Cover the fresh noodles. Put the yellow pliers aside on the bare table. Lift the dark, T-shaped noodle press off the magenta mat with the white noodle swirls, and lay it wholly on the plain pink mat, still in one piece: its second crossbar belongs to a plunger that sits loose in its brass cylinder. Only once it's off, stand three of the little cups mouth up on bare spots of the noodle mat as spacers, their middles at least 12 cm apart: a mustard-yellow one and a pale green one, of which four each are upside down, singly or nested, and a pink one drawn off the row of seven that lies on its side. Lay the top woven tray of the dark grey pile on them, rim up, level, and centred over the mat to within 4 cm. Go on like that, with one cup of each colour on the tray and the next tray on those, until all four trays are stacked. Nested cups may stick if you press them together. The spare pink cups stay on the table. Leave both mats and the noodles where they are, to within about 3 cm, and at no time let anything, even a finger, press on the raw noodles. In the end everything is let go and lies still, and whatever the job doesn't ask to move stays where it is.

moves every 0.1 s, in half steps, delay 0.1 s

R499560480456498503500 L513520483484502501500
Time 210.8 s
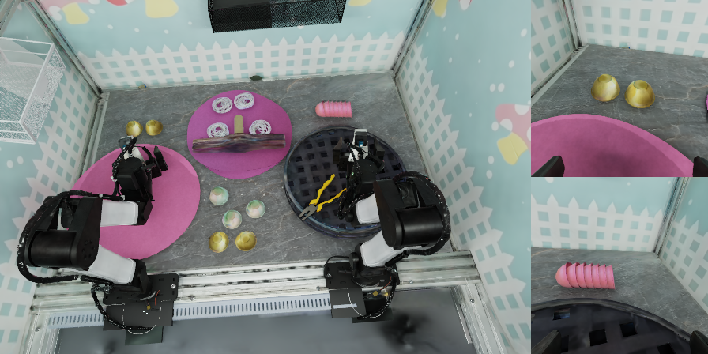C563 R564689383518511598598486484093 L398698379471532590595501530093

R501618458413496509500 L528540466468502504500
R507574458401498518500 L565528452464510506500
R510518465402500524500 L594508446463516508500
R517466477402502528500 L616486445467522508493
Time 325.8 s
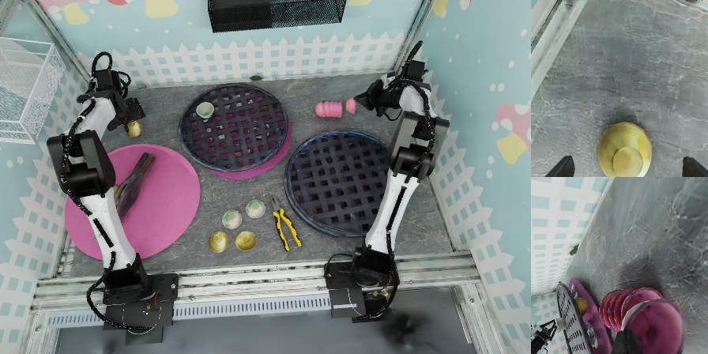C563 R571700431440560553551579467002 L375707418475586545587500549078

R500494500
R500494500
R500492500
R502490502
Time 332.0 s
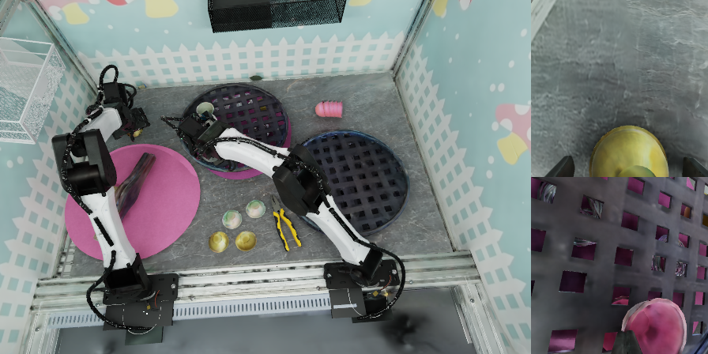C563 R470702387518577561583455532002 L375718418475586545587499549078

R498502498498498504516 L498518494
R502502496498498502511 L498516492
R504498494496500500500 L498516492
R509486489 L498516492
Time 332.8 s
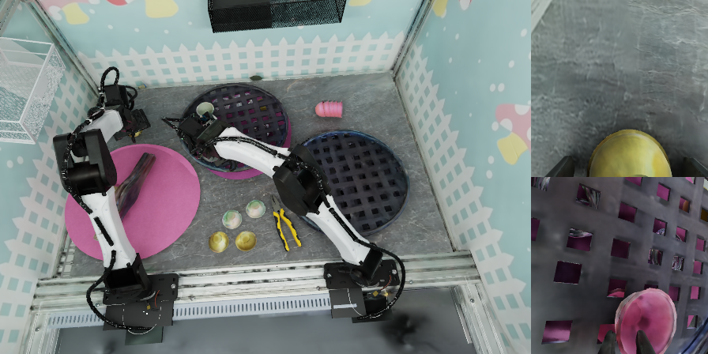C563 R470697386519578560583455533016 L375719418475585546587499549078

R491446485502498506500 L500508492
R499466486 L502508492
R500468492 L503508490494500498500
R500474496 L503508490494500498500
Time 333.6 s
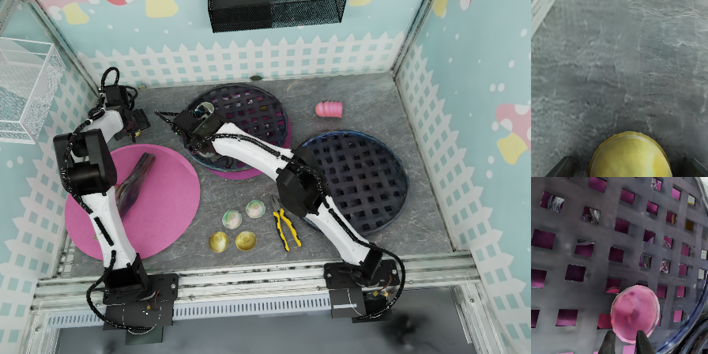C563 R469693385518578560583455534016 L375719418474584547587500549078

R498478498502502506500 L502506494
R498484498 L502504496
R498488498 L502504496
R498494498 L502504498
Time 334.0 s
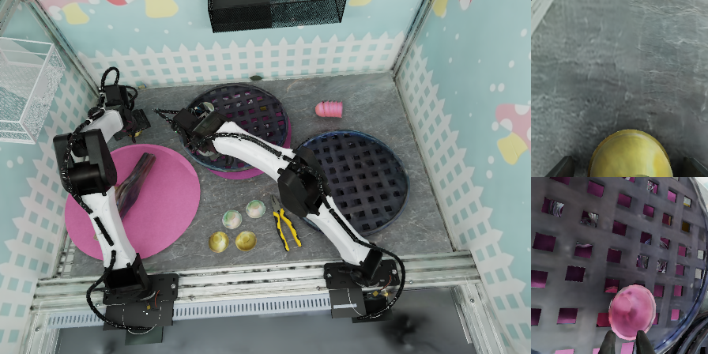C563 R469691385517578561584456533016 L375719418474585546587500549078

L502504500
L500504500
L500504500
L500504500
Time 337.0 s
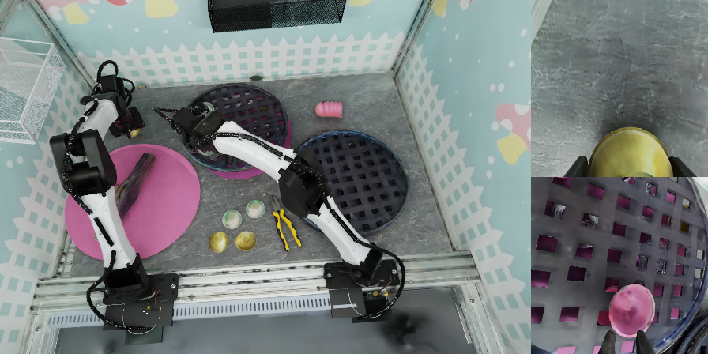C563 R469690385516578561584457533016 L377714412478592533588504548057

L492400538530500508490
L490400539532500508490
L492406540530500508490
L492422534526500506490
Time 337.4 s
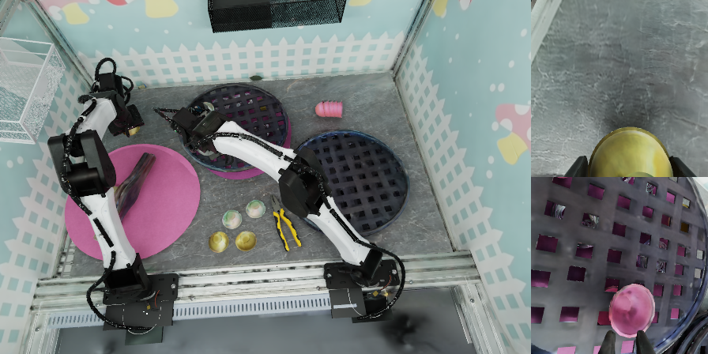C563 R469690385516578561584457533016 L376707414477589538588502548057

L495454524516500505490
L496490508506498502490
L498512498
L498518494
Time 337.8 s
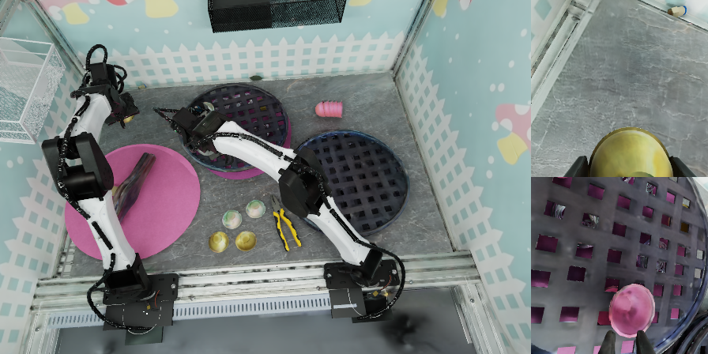C563 R469690385516578561584457533016 L376699418475585547588499548057

L498518494
L498518494
L498518494
L500518494
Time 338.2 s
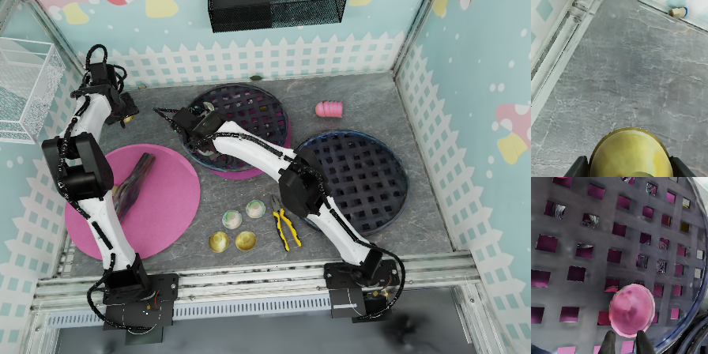C563 R469690385516578561584457533016 L375699418475585546587499549057

L500518494
L500516494
L500512496
L500510498
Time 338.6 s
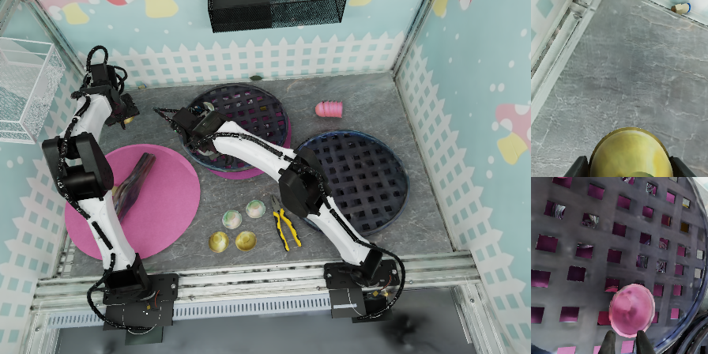C563 R469690385516578561584457533016 L375700417475585545587500549057

L500508500
L500508500
L502508500
L500506500
hold
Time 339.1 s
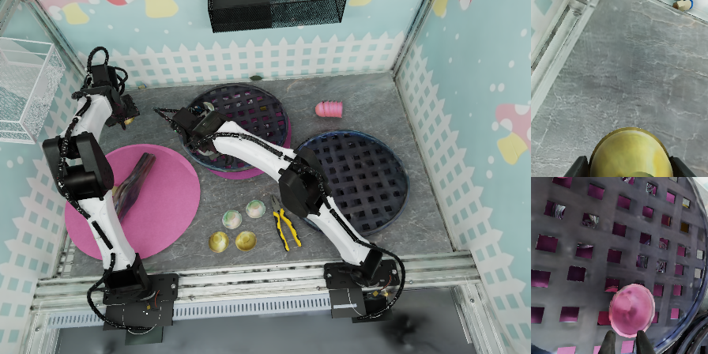C563 R469690385516578561584457533016 L375701417475586545587500549057

hold
hold
R470494502500498526500 L537502486493494476490
R440488502499496552500 L574506474489488453490
R430476492497494578513 L620484477490486427490
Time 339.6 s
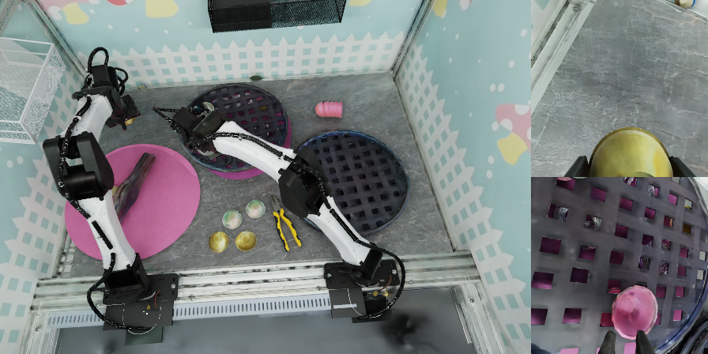C563 R466692384512579560586462534016 L378702415479588542585495552057

R431448482496494596513 L655460490495484412490
R435420476497494612518 L675434489498484400490
R431402480498496624512 L680424479499484392490
R435402482498496628517 L669418450495482385490
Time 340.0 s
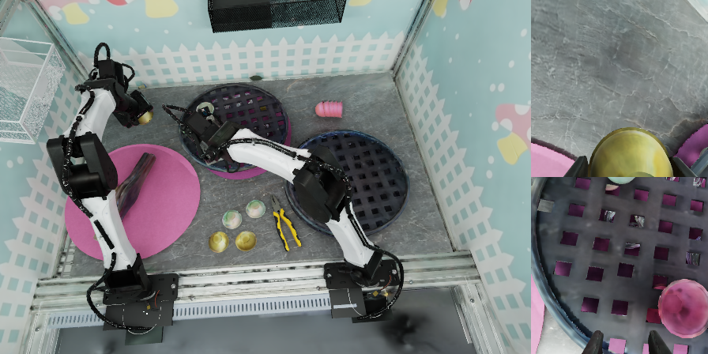C563 R461690377477580555593501537040 L400699414514590540572463559057

R435404480498494628512 L657400432497482382490
R437402476498492628517 L642380413499482380490
R439394474500490630511 L632364414505484380490
R450382473502490632517 L609368396505484384490
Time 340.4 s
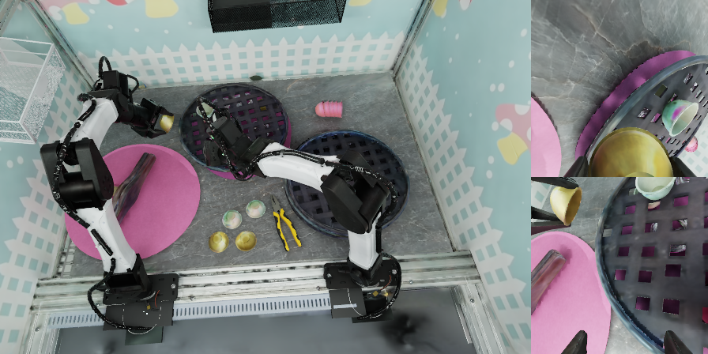C563 R456687372440561551579550534061 L421693400554575538536438570057

R460374469502490634512 L588380379503486388490
R468386466500492626517 L560398373502488402490
R476398462501492620511 L546408379503490416490
R468442466498492596513 L534424408506494438490
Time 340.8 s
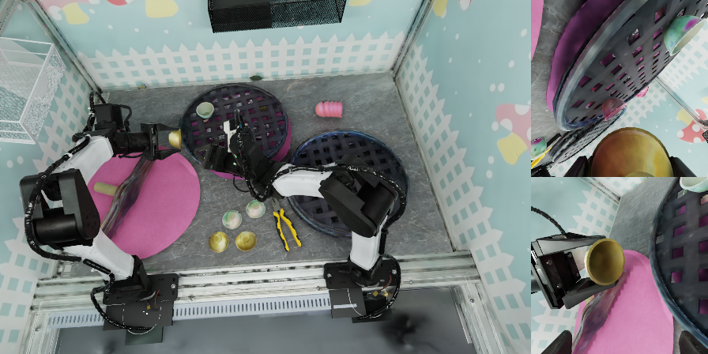C563 R452680368417524551543585530083 L432686378578546543495436577057

R462494464494490570508 L526438429507500454490
R456494469497490546505 L516446465510504471490
R459472479502492534500 L509454485511504481490
R474452492506496526500 L504460492511504487490
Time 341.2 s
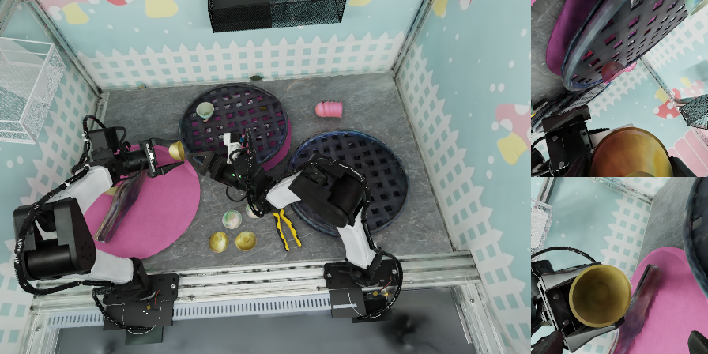C563 R444686363412508547522594525091 L435683370582533546482439577057

R486448501509498523500 L504464492511506491490
R498466500507500514500 L505464490510506493490
R502482498505500510500 L505466490510506495490
R502486498503500508500 L504470492508506495490
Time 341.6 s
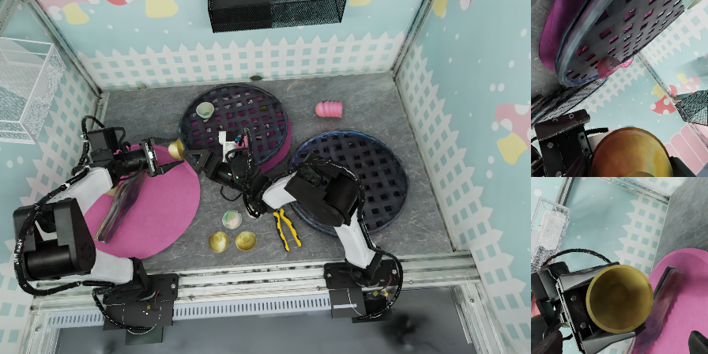C563 R442681364411501546516595527091 L435681369584530546481437576057

R502488498504500506500 L502482494506504496490
R502492498 L500494498
hold
hold
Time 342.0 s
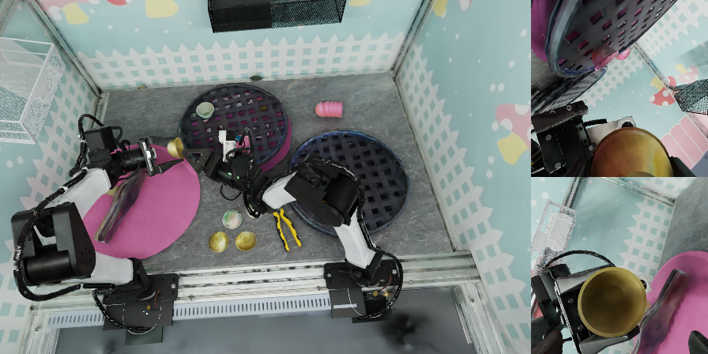C563 R442679364411498546513595529091 L435678369585527545481436574057

R502504500
R502506500
R502508498
R502508500
R502508500
R500506500
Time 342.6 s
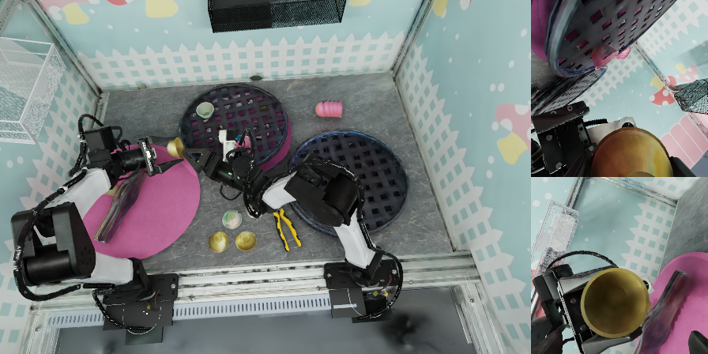C563 R443679364411497546512595529091 L435678369585527545481436574057

R500504500
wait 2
R486502499498502502500
R472502498498504506500
R453490509498502508500
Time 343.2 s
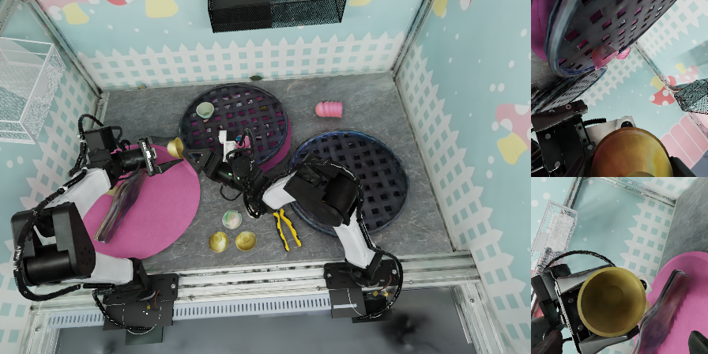C563 R442681363412499547514595528091 L435678369585527545481436574057

R441470520499502512500
R456452535503502514500
R473456540503504512500
R488478529500504506500
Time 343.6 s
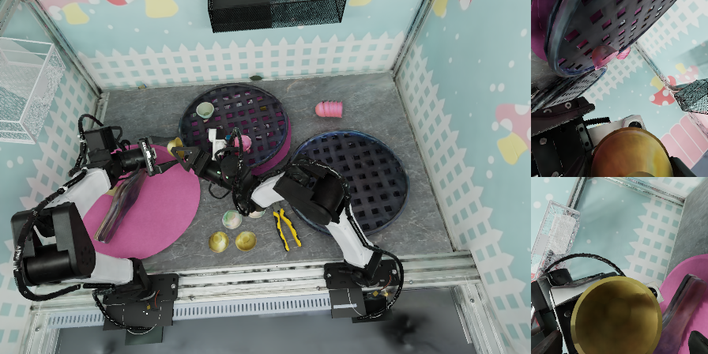C563 R434677366412492547507595530091 L435678369585527545481436574057

R495492518
R499496514
R499494514
R499494514498502500486
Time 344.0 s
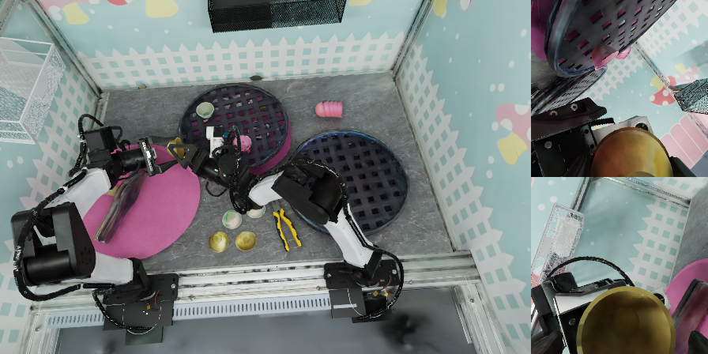C563 R433677366412492547507595529091 L435678369585527545481436574057

R499492514498502500486
R499492512500502500478
R500494508500500500485
R500496504500500500478
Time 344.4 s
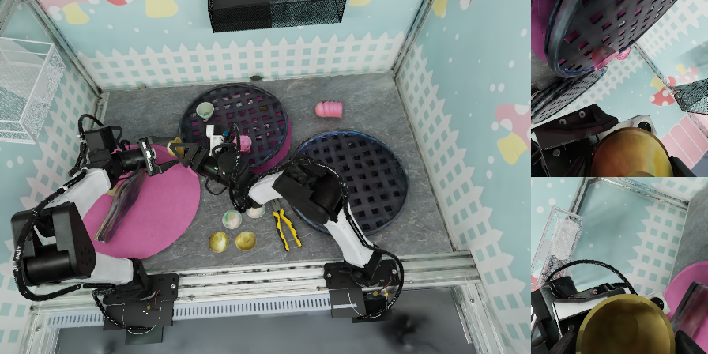C563 R433676368412493548508596529064 L435678369585527545481436574057

R500498502500500500485
R500498500500500500490
R500498500500500500491
R500498500500500500491 L502500500500500500514
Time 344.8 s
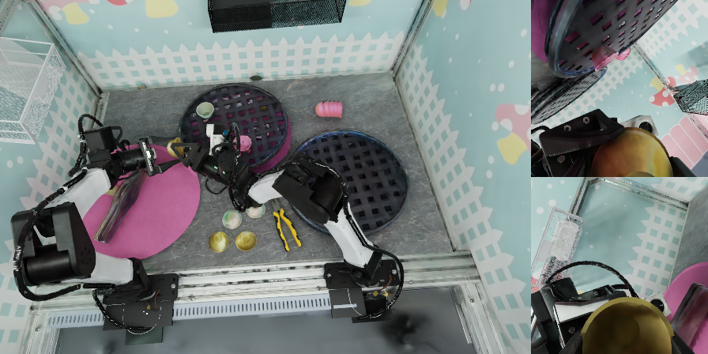C563 R433676368412493548508596529059 L435678369585528545481436574057

L500500500500500500506
L500500500500500500520
R500496500 L500500500500500500514
R500494498 L505506488498504500510
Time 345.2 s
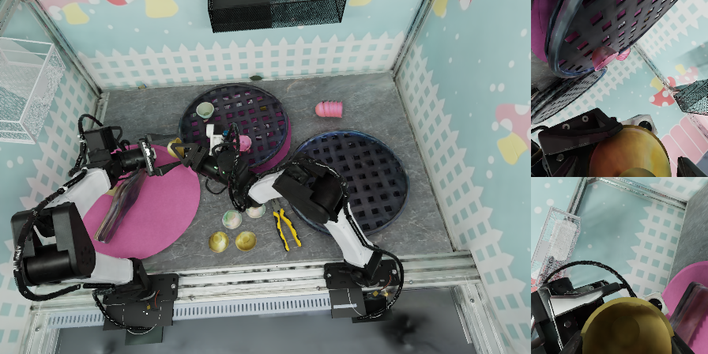C563 R433677368412494548508596528059 L435678369585528545481436574078

R498496496502498500490 L507512478494508500500
R518524503503500482490 L490504469494506498500
R537552512504502464490 L470492464496504498500
R574562543510508438490 L454476473500500498500
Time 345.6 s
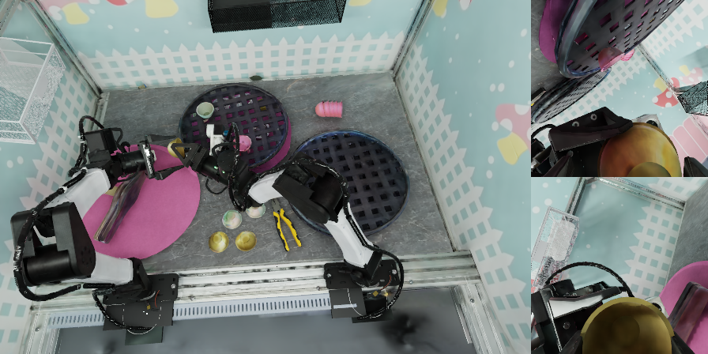C563 R434680370413499549514595528059 L433680366585530544482438576079

R600554566517512419490 L451462481506500498500
R617528587524510409490 L475468484506504496500
R622520594524504401490 L495480482502506494500
R620524594518496397490 L509490483498506494500
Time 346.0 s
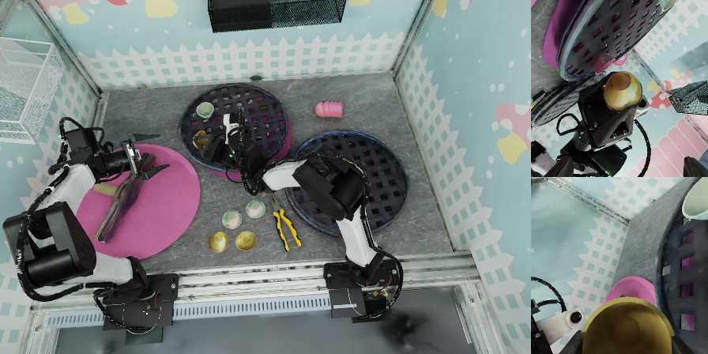C563 R452686386424527559552580530059 L425677366583530548481435573079

R623530590511492392490 L511492487498506494500
R625536582505486392490 L509490489498504494500
R625540578499480394490 L509490491500504494500
R619560578490476397490 L506490492500504494500
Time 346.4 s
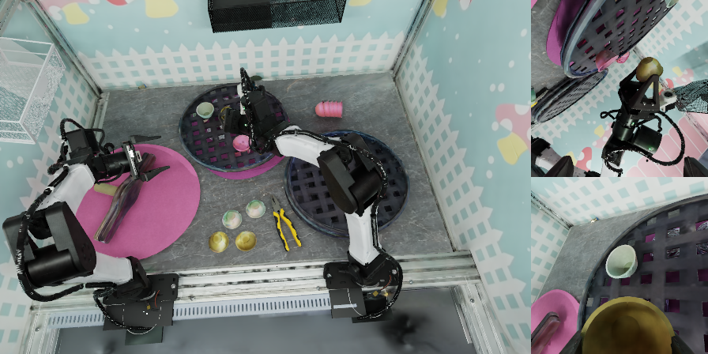C563 R471682407443553563581546535059 L426677365584529546481436574079

R617594579480476399490 L504492494
R604618567475478410490 L504494496
R591616556473480422490 L502494498
R562588534479482443490 L500496500
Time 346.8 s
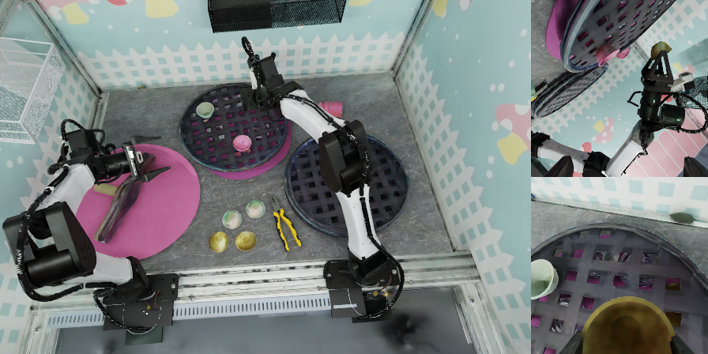C563 R486691425465574558591513539059 L427676364585527545481436575079

R538556526486486459490
R522536501490488475490
R512524493493492484490
R507522484493494490490
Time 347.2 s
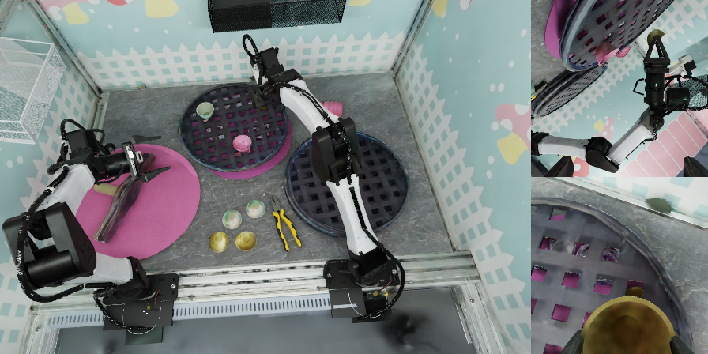C563 R491695431473580554591502542059 L427676364585527545481436574079

R501518486495496492490
R501516490494496494490
R499516490496496496490
R500512494
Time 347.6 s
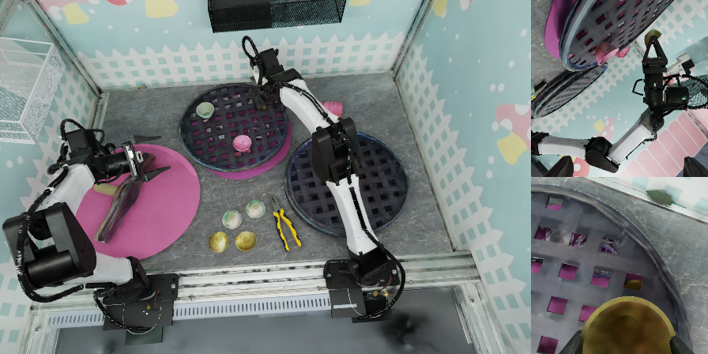C563 R492696429475581552590500543059 L427676364585527545481436574079

R498512496
R500512496
R500512496
R500510496
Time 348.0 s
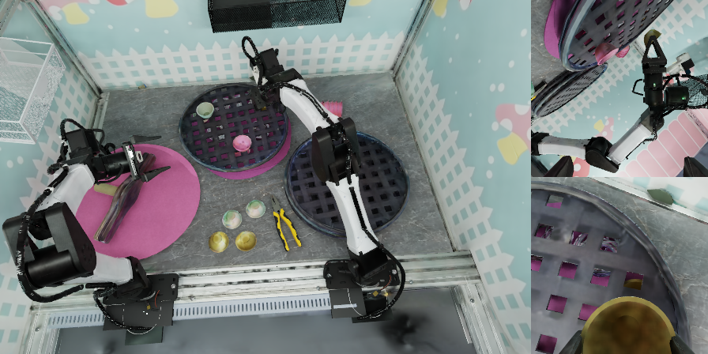C563 R492697429475582552590499544059 L427676364585527545481436574079

R500508498
hold
hold
hold
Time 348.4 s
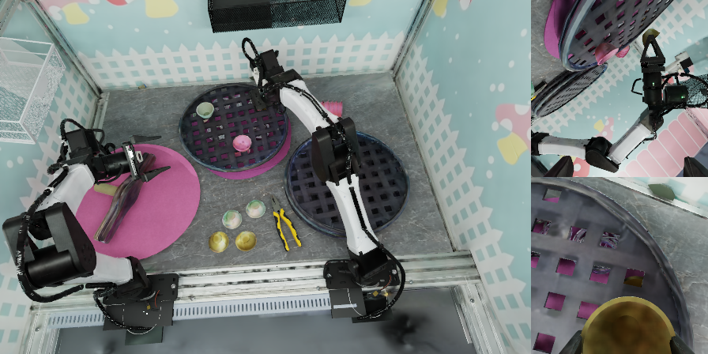C563 R492698429475582551590499544059 L427676364585527545481436574079

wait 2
R498508500496502496490
R498518498493504490490
R500524498493504490490
R502520492495504492490
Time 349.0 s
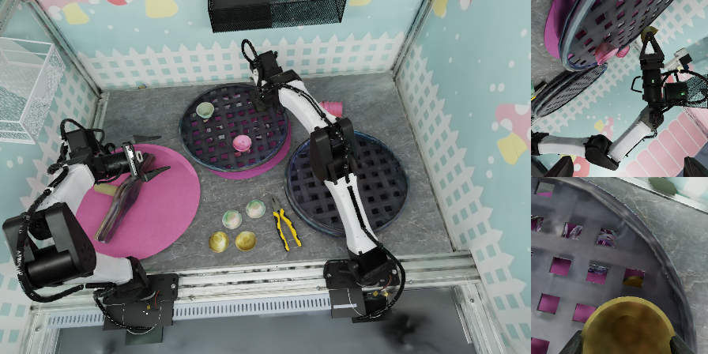C563 R492702430478584549590498543059 L427676364585527545481436574079

R503512486496502494490
R501508488
R501506488
R501504486
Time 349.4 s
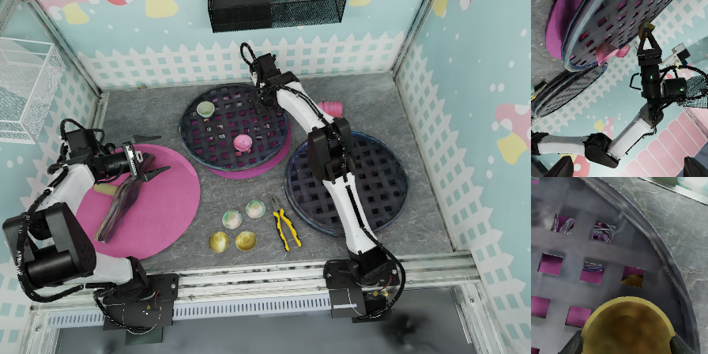C563 R493703430480584550590497543059 L427676364585527545481436574079

R499504486494500498514
R501504486494500498506
R499504486494500498518
R499500490496500498511
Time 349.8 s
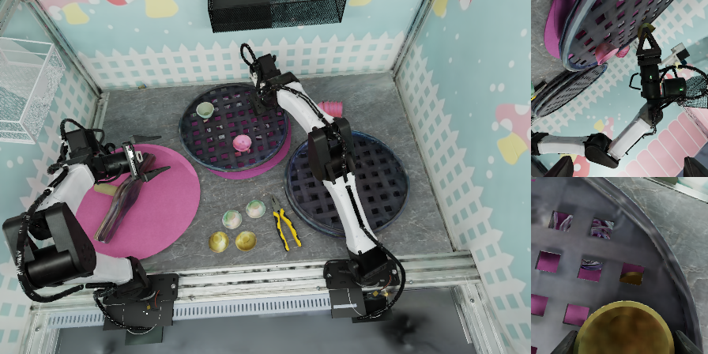C563 R493704429480585549590497543071 L427676364585527545481436574079

R501504486494502498508 L496504506502498506500
R505506482492502496500 L493508510501496510500
R502478494498502500500 L505518514509498525500
R500448504506504502500 L521528519514500539500
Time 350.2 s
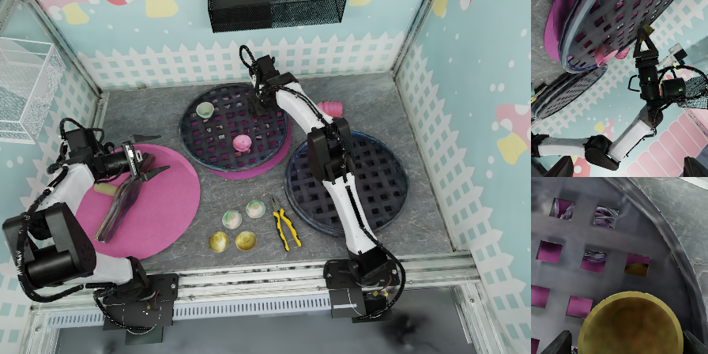C563 R493705427482587546590496543078 L426676365584529546482435574079

R518416499512508507500 L559536520524508558495
R539392490517512511500 L587540519534516572495
R585406455513518509496 L609544519541524585493
R616408439515522509500 L615550523544524591495
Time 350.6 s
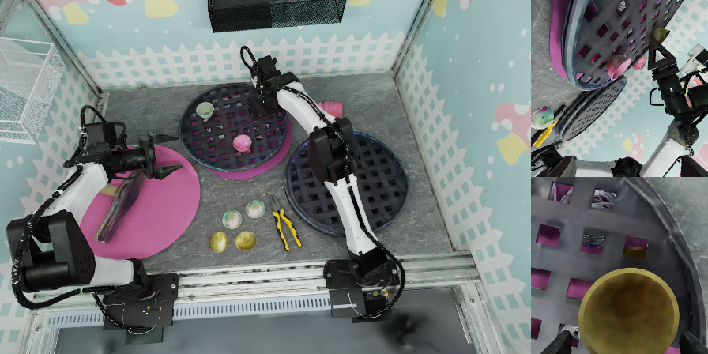C563 R497703420484589543591497542077 L441680366578547540513424564073

R640418437517526509494 L614550529546526595493
R646434443519528509500 L610542537552526597495
R640452443518528507495 L606544543552526597493
R634462436516526507500 L604552536550524599495
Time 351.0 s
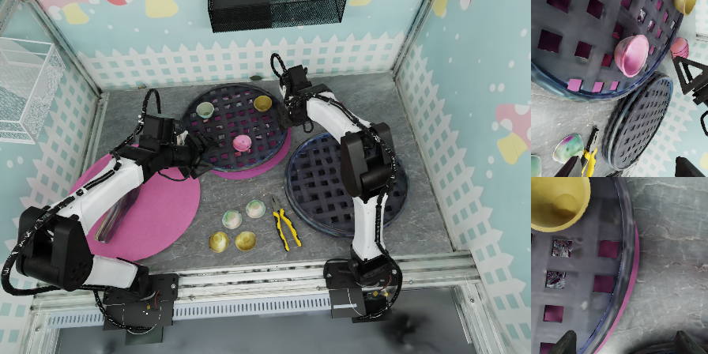C563 R522699404490589544596497529070 L467685366562569538558427537065

R632464436516524507495 L602554534550526601493
R634464434516524507500 L600552532552528601495
R632464434514520505495 L602546532550528599493
R628470432514518505500 L606542531550530595495
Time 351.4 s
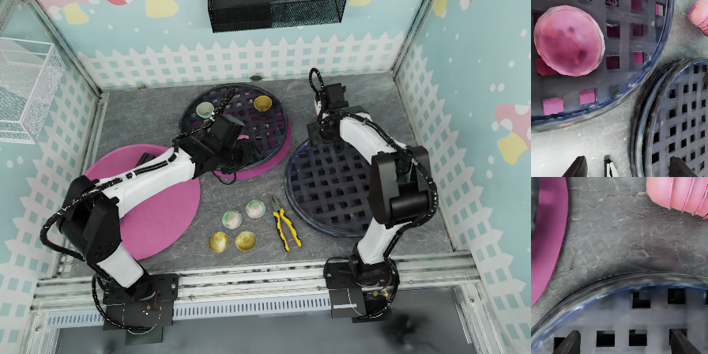C563 R546699389497590544599497514064 L491691368538581545589455505057

R625474430512514505495 L600538528545526583494
R625480426512512505500 L589536524542522573500
R623480425512510503494 L559532520533514556500
R623482423510510503500 L543526519525508544500
